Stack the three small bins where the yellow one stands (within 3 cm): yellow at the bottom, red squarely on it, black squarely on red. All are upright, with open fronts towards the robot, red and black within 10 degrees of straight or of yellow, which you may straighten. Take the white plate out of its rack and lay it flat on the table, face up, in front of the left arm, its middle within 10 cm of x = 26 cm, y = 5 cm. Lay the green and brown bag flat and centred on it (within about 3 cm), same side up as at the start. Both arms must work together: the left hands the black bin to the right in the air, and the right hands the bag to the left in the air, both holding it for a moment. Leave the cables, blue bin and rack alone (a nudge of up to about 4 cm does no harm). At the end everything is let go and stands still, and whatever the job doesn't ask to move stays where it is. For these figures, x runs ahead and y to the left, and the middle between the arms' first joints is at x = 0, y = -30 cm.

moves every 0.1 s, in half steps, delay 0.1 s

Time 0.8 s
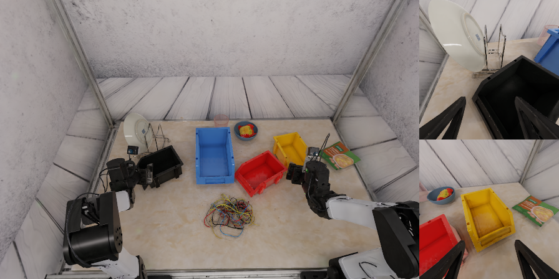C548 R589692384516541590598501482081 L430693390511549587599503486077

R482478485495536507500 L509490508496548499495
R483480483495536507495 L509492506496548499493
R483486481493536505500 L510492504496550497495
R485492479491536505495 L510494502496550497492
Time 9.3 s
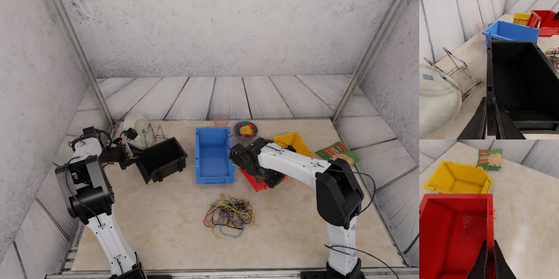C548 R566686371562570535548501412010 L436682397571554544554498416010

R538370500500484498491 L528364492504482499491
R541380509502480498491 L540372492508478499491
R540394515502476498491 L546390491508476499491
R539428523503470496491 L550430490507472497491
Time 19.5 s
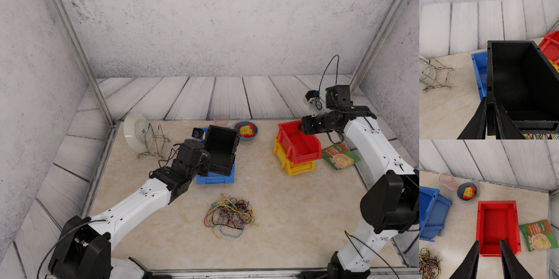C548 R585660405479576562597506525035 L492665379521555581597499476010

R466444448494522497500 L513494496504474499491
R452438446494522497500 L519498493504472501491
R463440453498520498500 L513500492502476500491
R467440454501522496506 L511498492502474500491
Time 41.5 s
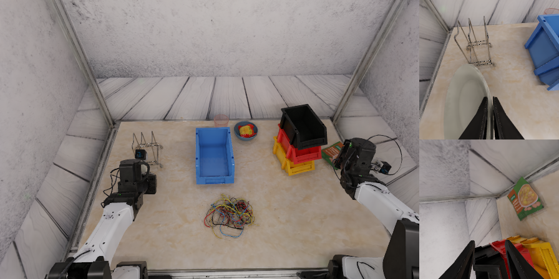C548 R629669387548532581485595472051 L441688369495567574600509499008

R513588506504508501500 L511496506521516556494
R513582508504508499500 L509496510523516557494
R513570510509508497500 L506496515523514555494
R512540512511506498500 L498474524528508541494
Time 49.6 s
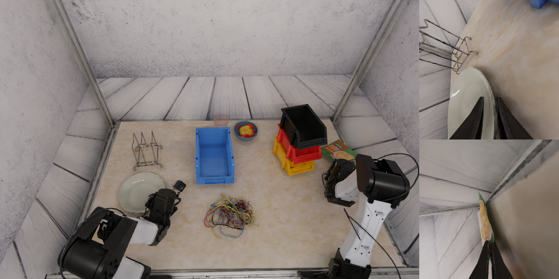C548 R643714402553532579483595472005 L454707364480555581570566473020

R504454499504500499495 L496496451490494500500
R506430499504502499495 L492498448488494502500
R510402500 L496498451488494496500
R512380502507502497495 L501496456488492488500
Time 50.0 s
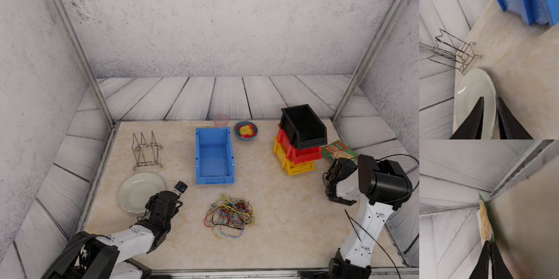C548 R643712401551537578482593468005 L456702360481553582571566474020

R515356505513502496495 L508490467490490476500
R518334511519502493495 L516480478491490466500
R517344519526502490495 L514484490494492473506
R518358527532502489495 L511494492493496481506
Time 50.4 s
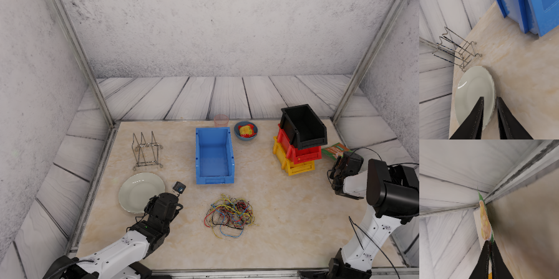C548 R643706398549546574479589459005 L457697357484554582579557477022

R512342528536500488495 L519492493494496475500
R512352526536502488495 L517492495493498479500
R516346529541502486495 L516488499497498481500
R518348535545504483495 L511494498496500487500
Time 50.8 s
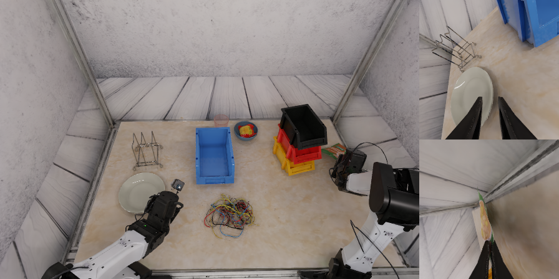C548 R643704397548550572478586455005 L458696357487556582584550479025

R518358535545504483495 L507502495495500493500
R515330533545502485495 L520484499497500479500
R515328533545504485495 L520482501497500479500
R515336533545502485495 L516482503499500482500
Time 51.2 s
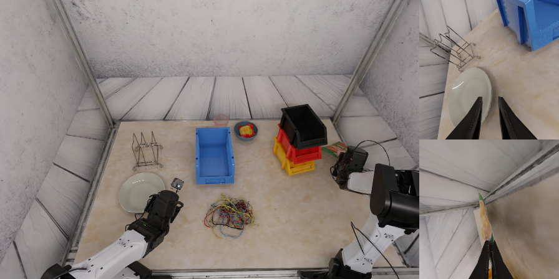C548 R643699398548548573479587456005 L460694357490557582587546479025

R506332527541500486495 L522476502500498474500
R497332518534500489495 L530468503500498464500
R495344515532500489495 L528468505501498468505
R503356519536500488495 L520478503500498478505
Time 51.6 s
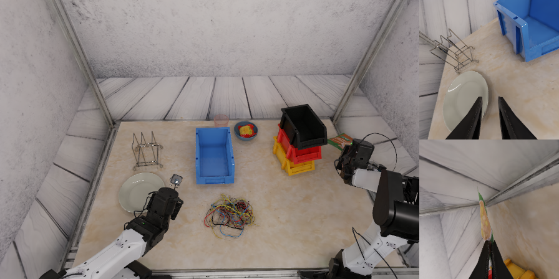C548 R643688398548545575480589459005 L462690358496555583592534481027

R495350519534498489495 L524478500497498471500
R485340516530496491495 L532466501498498461500
R487342516532496489495 L530464503500498465500
R491350519536498488495 L522476502500500476500
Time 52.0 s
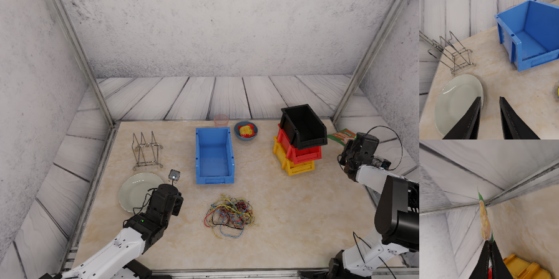C548 R642680399547546576480589459005 L465686359502555584596521483029

R490344514536498490495 L524476502496500473500
R484336512530496491495 L532466503496498463500
R486342512532496491495 L528464505497498467505
R490352513536498490495 L520476501498500477505
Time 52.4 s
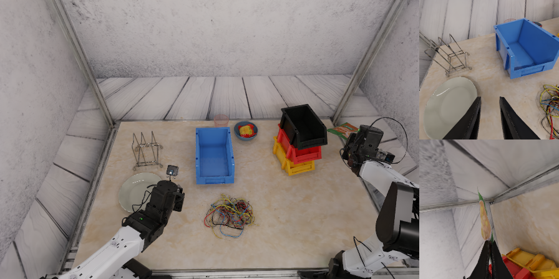C548 R640671399545545577481589459005 L468681360508553584599508485031

R487348508536496490495 L524476500496500473500
R481338507532496491495 L532464501494500461500
R482342509532496491495 L530462503498500465500
R487350508536496490495 L522474502498502475500
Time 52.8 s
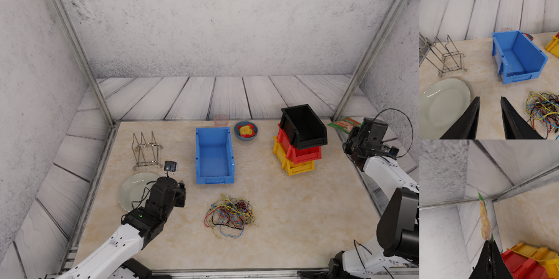C548 R638663400544546577481589458005 L471677361515552584599494486033

R473354502538494490495 L526474500496502473500
R456356497534488491495 L534460504494500461500
R459362501534490491495 L530460505495500467505
R443358499538484492495 L532458505496502465505
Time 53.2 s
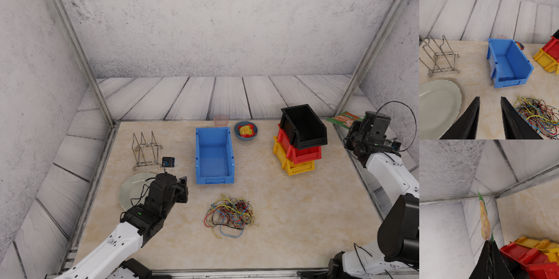C548 R633658399540546579483589457005 L473672362521549585597480487035

R432366495540482492495 L534464504492502464500
R428378492538480492495 L532468503492502464500
R418390491537478494495 L534462504492502464500
R417406488537476496495 L534464504492504464500
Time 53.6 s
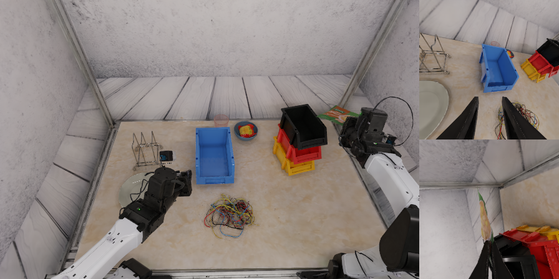C548 R622651398531543585488590459005 L477668363529546584593465488037

R411420485535476498495 L536460504492504462500
R435426489533482497495 L528470503493504470500
R432422493533482497495 L528468503493504470506
R431420491535480498495 L530464505493504468506
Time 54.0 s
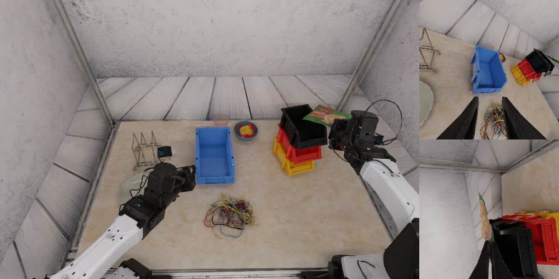C548 R610651396521542588492591458005 L481664363536544582586451489040

R415420486535476500495 L536456506494504465500
R435420489535482500495 L530464503494504473500
R433422491534482502495 L530460505495506471500
R429424490536482502495 L532456505495506469500
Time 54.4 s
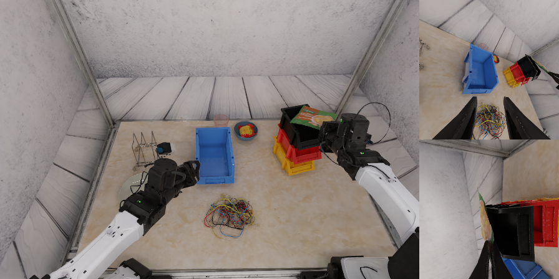C548 R598651394510542590497591458005 L484660364541542581579439491042

R415424486536478504495 L536450506494506465500
R435420489536482504495 L530458505495506471500
R437420492536484506495 L530456505495506471505
R433422491536482506495 L530456505495506471505
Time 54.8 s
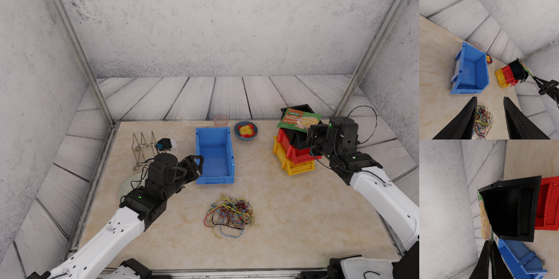C548 R587652392500541591501591459005 L487656365547538579570429493044

R415422488536478506495 L536452506493508466500
R435422491535482508495 L528458505496506473500
R434420493537482508495 L526462504496506475500
R432416493537482510495 L524462504496508477500
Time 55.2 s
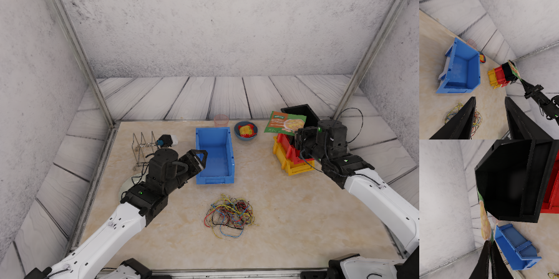C548 R575653389489542590507591459005 L490652366552535578561421495046

R414414492539478510495 L526458504496508475500
R434410497538484512495 L524464504497506479500
R435414499538484514495 L520468501499506482500
R429420500538484514495 L520470503499506484500
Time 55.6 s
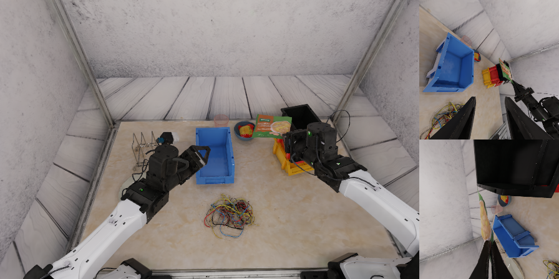C548 R564652387479541589511591461005 L493649367556532576554416496046

R421424499536480514495 L518470503499506484500
R411434498536478516495 L518470503500506486500
R413440500534478516495 L514474500502506488500
R431436503534484518495 L512478500501506492500
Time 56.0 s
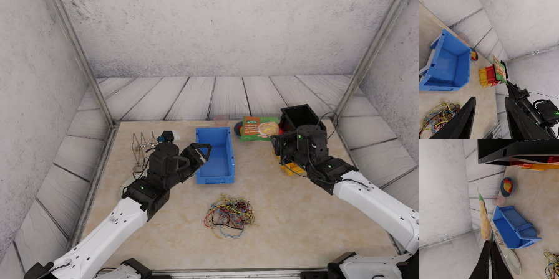C548 R551654384469539586515592464005 L494647367559531575549413497046

R429434500534482518495 L510480500501504494500
R433430501533484520495 L510482502503504494500
R443428503533486520495 L508484501503504496500
R445430503533488520495 L506488501
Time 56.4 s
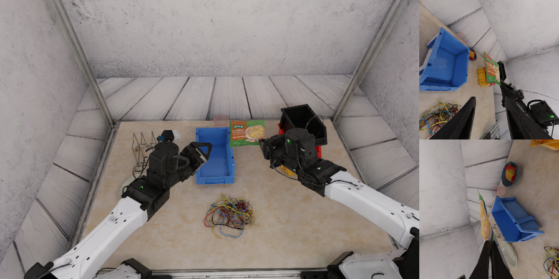C548 R541656383460539583518592466005 L495647367560530575548412497046

R453428504533490520495 L506488501
R453428504531490521495 L506490499
R465426506531492521495 L504494501
R468426507531494521495
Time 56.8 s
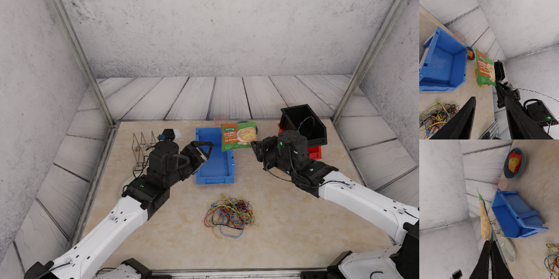C548 R536657382456539581520592467005 L496645367561529574547412496046

R470424507531494521495
R466424507531494521495
R466426507529494521495
R469428505529494521495
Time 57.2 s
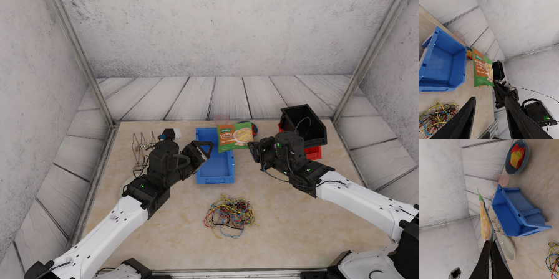C548 R533658382454538580520593468005 L496645367561528574547412496046

R469424505529494521495
R473420506531496521495
R478420509531496521495
R482418509529498521495
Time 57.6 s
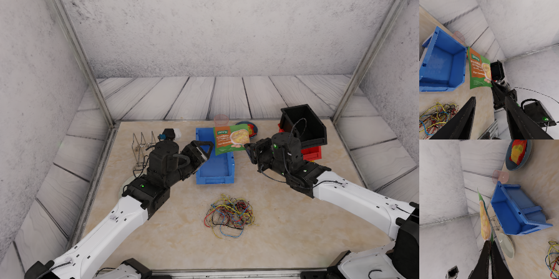C548 R531659381452538579521592468005 L496645367561528574546412496046

R486418510529498521495
R486420510529500521495
R486420510529500521495
R488422510529500521495
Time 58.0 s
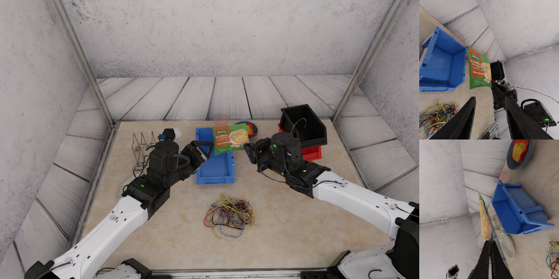C548 R530658381451536579520593470005 L496645367561528574546412496046

R490428509525500518495
R494438509522502516495
R497448506518502513495
R499456504514502510495
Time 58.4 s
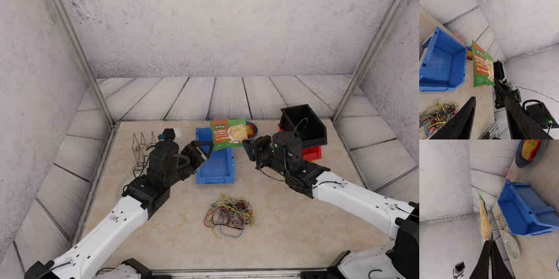C548 R529653382449529581517596476005 L496645367561528574546412496046

R502464502513502510495
R502474502509502508495
R502484500
R500496502
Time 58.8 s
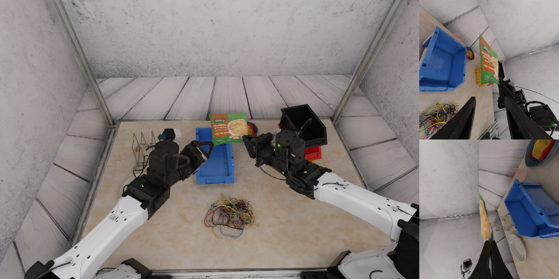C548 R529648382449522583512598481005 L496645367561528574546412496046

hold
R500506500
R500506500
R500506500
R500506500
R500506500
R500506500
R500506500
R500504500
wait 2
L503504507498498488500
L508510515494496475500
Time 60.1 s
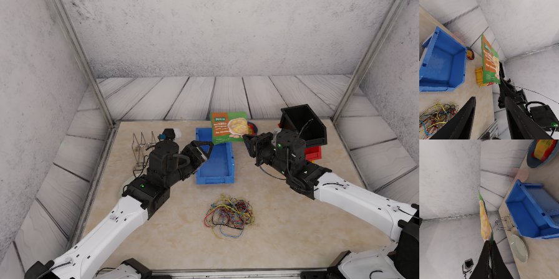C548 R529648382449522583512598481005 L496645367561528574546411495046

L513516520492494464500
L515532523488494460500
L515534523487494457500
L515524523489494456500
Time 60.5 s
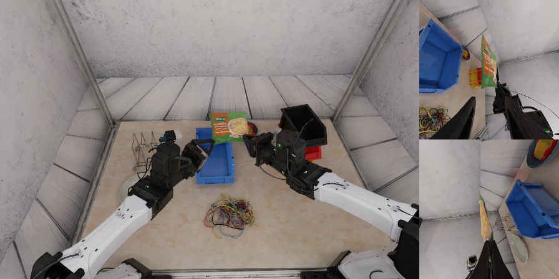C548 R529648382449522583512598481005 L498648371562520575530405500046

L518514525491494458500
L519510530494494461500
L524510536495496471500
L530514541495496479500
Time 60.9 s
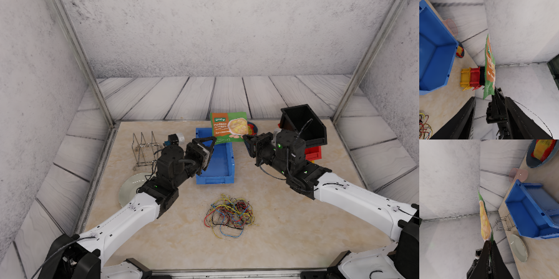C548 R529649382449522583512597481005 L502650376563511577512401504046

L535512546496496487500
L538498553500496490500
L524484536503496492500
L509484520505498493500
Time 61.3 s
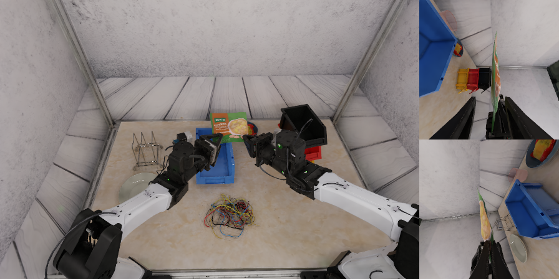C548 R529649382449523583512597481005 L508653384563511577509401507046

L499492504
hold
hold
L498506500
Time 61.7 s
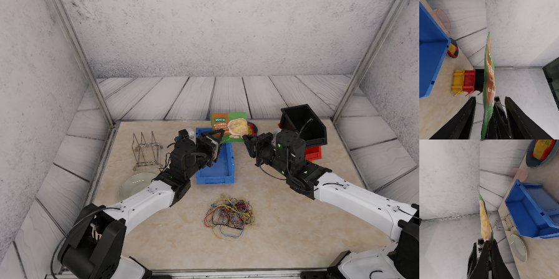C548 R529649382449523583512597481005 L509651384564508577507400505046

L498508500
L498510500
L500510500498498502460
L500510500498498502460
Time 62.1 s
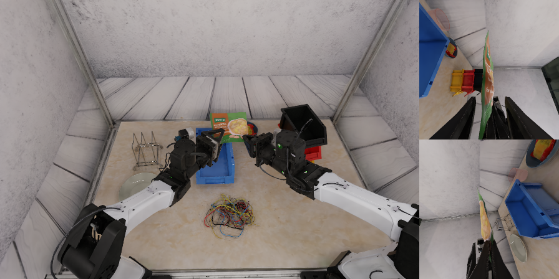C548 R529649382449523583512597481005 L508651384563507577506400505028

L498510500498498502473
L498504500500500500494
L498502500500500500495
L498502500500500500495
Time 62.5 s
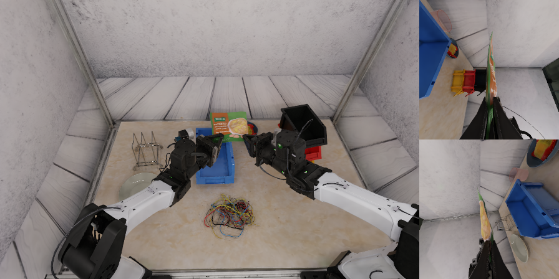C548 R529648382449522583511598481005 L508652384563508577506400506006

L500502498500500502495
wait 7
R500500500500498498535
R500500500500500498535
R500500500498500498526
L502480500507500495495
R516496476 L502476500507500495495
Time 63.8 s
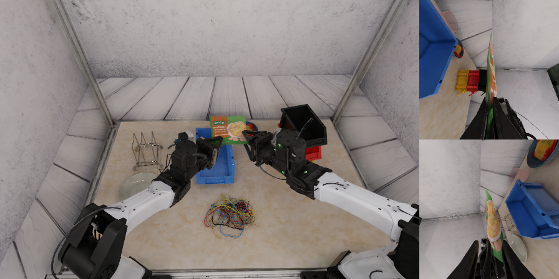C548 R529648382449522583513597482039 L508655384562513577509401509006

R532490455 L502476500507502495495
R543486436 L502478500507502495495
R548490429 L502480500507502495495
R538502439 L477502492502498498495
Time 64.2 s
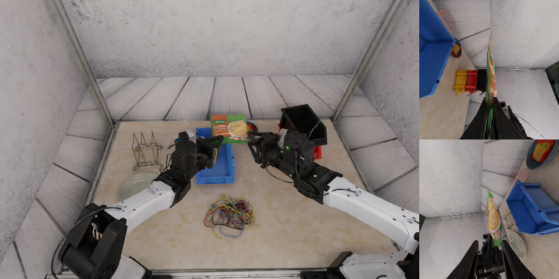C548 R534642375448519583511598484039 L509653384563510577507400507006

R528518452492500497500 L450522484498494500495
R522544463487500492500 L429534476496492501495
R517558472484502489500 L417530474498492500495
R514556474483502491500 L421522475500494498495
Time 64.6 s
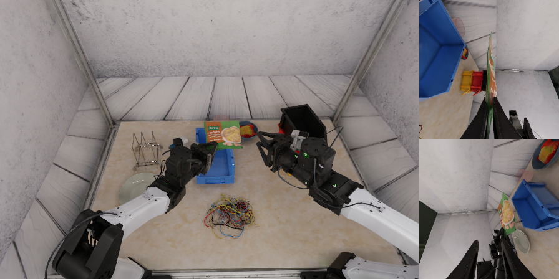C548 R538638369447516584509599487039 L499661381559515580509401512006

R514548476485502491500 L428526472500496498495
R511546482487502492500 L451516478
R510548486487502494500 L451514476503500496495
R508550487487502494500 L447514475505500497495
